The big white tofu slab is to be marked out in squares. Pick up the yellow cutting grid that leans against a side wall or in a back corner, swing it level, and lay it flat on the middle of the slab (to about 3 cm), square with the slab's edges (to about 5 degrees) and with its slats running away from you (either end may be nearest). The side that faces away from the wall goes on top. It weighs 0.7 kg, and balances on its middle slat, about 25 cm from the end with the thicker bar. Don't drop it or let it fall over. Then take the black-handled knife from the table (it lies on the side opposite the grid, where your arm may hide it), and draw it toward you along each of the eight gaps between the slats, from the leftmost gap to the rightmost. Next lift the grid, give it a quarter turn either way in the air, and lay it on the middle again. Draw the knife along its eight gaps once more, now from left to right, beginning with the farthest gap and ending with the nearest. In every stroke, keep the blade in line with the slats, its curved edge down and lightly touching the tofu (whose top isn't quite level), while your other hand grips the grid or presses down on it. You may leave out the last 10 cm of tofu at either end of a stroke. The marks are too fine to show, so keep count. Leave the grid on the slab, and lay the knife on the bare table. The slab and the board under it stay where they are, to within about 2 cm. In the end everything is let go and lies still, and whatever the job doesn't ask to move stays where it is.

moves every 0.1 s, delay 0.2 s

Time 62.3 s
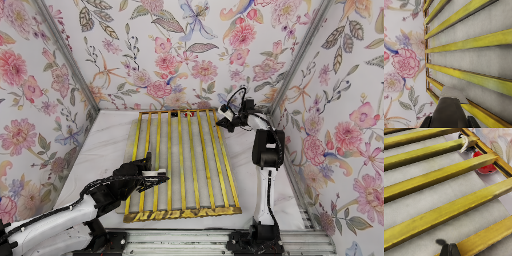C549 R536686422419550532537499593000 L456669351530542586500590456033

R502518497496502495500 L488520465492495507490
R502518498496501495500 L488520466492496507490
R502518498496501495500 L487519467492496507490
R502518498496502495500 L488519468492496507490
R502518498496502495500 L489519468492496508490
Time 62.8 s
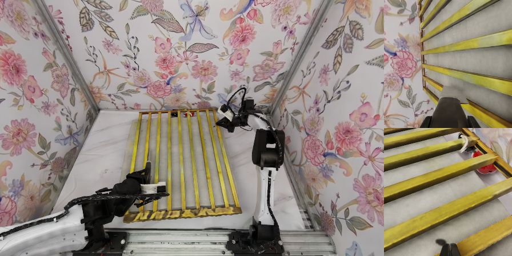C549 R536686422419550532537499593000 L457669338531543585499589455033

R502518498496501495500 L490517469492497507490
R502518497496501495500 L490517470492497507490
R502518498496502495500 L490516471492497506490
R502518498496502495500 L491515472492497505490
R502518498496501495500 L491514474492497504490
